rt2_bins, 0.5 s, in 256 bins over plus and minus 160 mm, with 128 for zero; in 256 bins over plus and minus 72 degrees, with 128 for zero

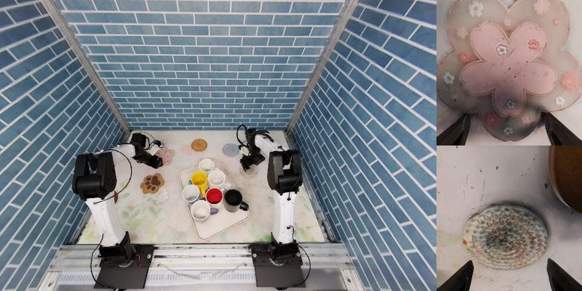R 415 -258 41, -6 -2 -100, 50 -87 -1, 78. L 465 312 14, 31 -15 -94, -42 -91 0, 83. Camera -56 -60 801, 64 -1 -77, -1 -100 1

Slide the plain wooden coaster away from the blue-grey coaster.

0 173 126 135 160 93 164 55 128 128 128 128 128 128 28
